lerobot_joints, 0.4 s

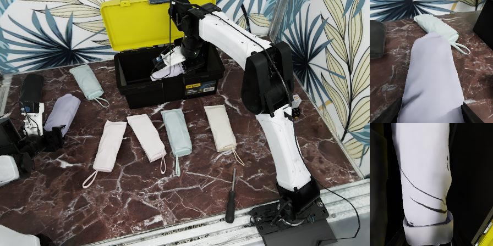R joints 19 134 129 -63 3 -84, 517 -136 128, 36 6 -93, 91 20 37, 51. L joints 12 94 31 29 24 14, 395 312 70, 81 -26 -53, -28 -96 3, 66. Camera -104 8 722, 54 -12 -83, -23 -97 0
{"right_j1.pos": 18.8, "right_j2.pos": 133.7, "right_j3.pos": 128.6, "right_j4.pos": -62.9, "right_j5.pos": 3.5, "right_j6.pos": -84.0, "right_grip.pos": 55, "left_j1.pos": 11.8, "left_j2.pos": 93.5, "left_j3.pos": 30.6, "left_j4.pos": 28.8, "left_j5.pos": 23.8, "left_j6.pos": 13.9, "left_grip.pos": 70}

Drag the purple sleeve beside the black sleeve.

{"right_j1.pos": 21.0, "right_j2.pos": 140.3, "right_j3.pos": 132.0, "right_j4.pos": -56.6, "right_j5.pos": 15.0, "right_j6.pos": -76.6, "right_grip.pos": 11, "left_j1.pos": 7.2, "left_j2.pos": 108.5, "left_j3.pos": 39.8, "left_j4.pos": 40.0, "left_j5.pos": 8.8, "left_j6.pos": 4.5, "left_grip.pos": 64}
